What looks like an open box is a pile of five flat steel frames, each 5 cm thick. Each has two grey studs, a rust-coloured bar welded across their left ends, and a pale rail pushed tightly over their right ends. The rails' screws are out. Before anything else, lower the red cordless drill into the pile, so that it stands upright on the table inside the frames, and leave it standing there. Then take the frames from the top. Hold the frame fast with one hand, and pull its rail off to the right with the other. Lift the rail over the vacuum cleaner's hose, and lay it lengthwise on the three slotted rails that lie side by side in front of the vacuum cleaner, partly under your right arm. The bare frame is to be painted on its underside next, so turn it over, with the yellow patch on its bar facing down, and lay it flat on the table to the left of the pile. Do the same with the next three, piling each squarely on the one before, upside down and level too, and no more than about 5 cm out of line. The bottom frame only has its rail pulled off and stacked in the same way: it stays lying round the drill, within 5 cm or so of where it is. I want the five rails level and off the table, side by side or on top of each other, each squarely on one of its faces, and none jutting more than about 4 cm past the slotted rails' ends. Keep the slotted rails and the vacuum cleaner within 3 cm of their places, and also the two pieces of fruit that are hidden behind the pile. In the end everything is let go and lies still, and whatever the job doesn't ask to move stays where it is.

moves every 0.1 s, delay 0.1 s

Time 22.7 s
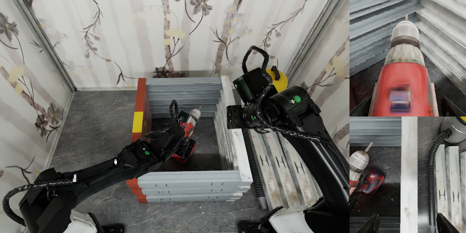C555 R552637346499588548600500502070 L509670353542556571584504447084

L494499485494502502500
L490483483497501501500
L487467481
L481450481499497499500
L475441483498494499500
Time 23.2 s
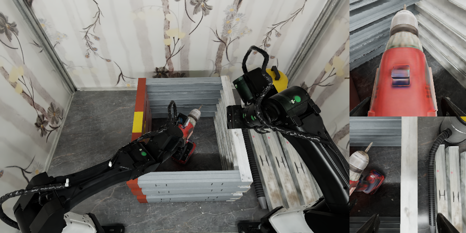C555 R552637346499588548600500502070 L506669348542560568584504445084

L464442492494488500500
L452451497489482503500
L441466503482476506500
L430477507478471508500
L426490504473469511486
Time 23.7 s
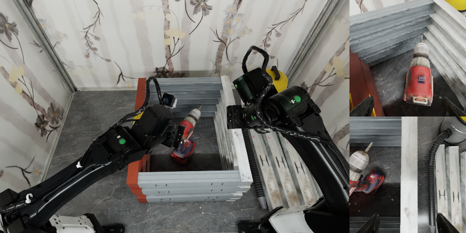C555 R552637346499588548600500502070 L495644350533562571592497460084

L426501498470469512486
L434506491472474512492
L441507486474477510500
L457507482480485508500
L470507482485490506500
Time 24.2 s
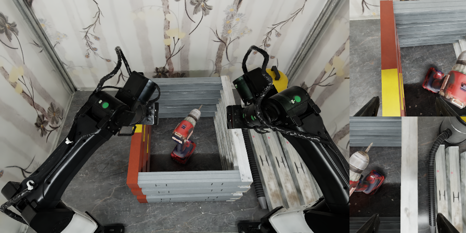C555 R552637346499588548600500502070 L473639356505580560600498495071

L482507482489495505500
L488505486492497503500
L491503490494498502500
L492502492495498502500
L493502492495498502500
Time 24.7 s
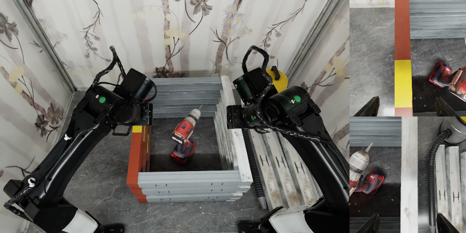C555 R552637346499588548600500502070 L469640353499584554600501500071

L493502493495498502500
L494502493496499501500
L496502495497499501500
L498501497
hold
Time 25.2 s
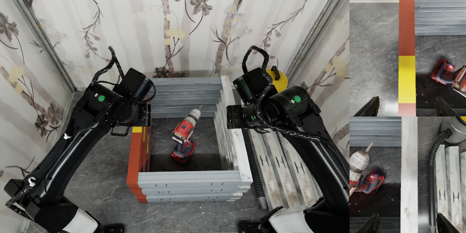C555 R552637346499588548600500502070 L467641352497586551600503502071

hold
hold
hold
R501507503 L500507504
R502514506 L500513507
R503528511 L499526513
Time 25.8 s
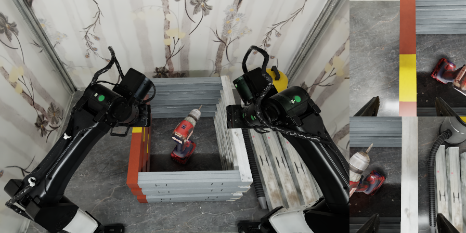C555 R552637347499588548600500502070 L467641352497586550600503502071

R504538514499501500500 L499535518
R505540518 L500538522
R504538521502500502500 L502535525504502498500
R501529520504499503500 L504527524505503497500
R500523518504499503500 L505522522505503497500
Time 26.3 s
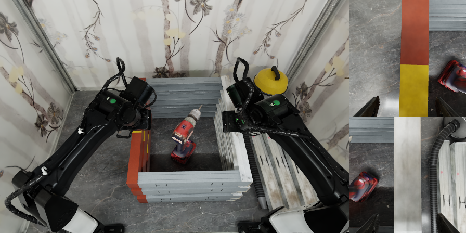C555 R553654352502590545600498500070 L465656357494588546600505504070

R499514514504499503500 L505515518505503498500
R500511510502499502500 L505513514504502499500
R501509505 L504509510502502500500
R502508502 L503507507
R502509499498500500460 L501506504501502501460
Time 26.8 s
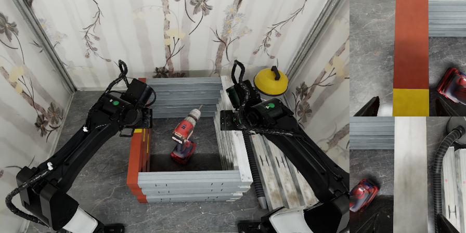C555 R552657357499587549600500501070 L466660362497587550600502503070

R503510498498500500460 L501504503501502500460
R503510498497500500460 L501503503501502500460
R502510497497499501466 L500504502501501501468
R502510497497500500466 L500504502501501501469
R503510497497500500466 L500504502501500501469
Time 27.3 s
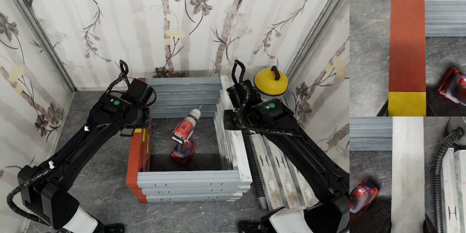C555 R552657358499587550600500501035 L466661362497587550600502502032

R507509497497502498490 L497505501
R510508497498504497490 L495506500500499502490
R518507497498508495490 L490508498498497504490
R526505497499511492490 L486510497497495506490
R535503496499516489490 L480513495495493507490
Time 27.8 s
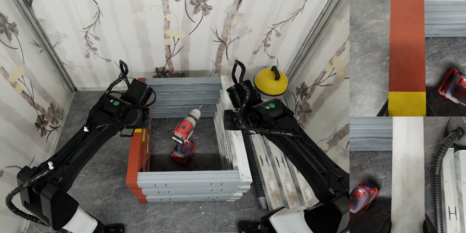C555 R552657358499587550600500501035 L466661362497586550600502502032

R544502496500521486490 L475515493494490509490
R553500496500525483490 L469517491493489511490
R562498496501530480490 L464520489491487513490
R568496496502533477490 L460522487490485514490
R575495496502536475490 L456524485489484516490
R577495495502537475490 L455524485489483516490
R571494494502532477490 L455524484489484517490
R559495492500524480490 L458525484488486516490
R534495491498510485490 L464525482488489516490
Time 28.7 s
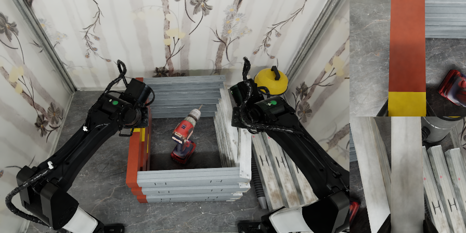C555 R565657359522584549596489476035 L465661363496586550600502505033

R521496491497499488490 L468525481487493516490
R518497491495495489490 L472526481487496515490
R516498491494490489490 L476526480486500515490
R513499490493485490490 L480527479485504515490
R511500490492482490490 L483527478485506514490
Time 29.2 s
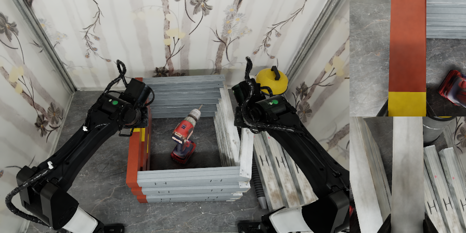C555 R567657359523584548596487476035 L464661363496586550600502505033

R508501488491479491490 L486528477484509514490
R507501487490478490490 L489526479485510513490
R508501485490478491490 L491524480486510512490
R509499485491481491490 L494518484490508510490
R511497485492484491490 L497513488493506508490
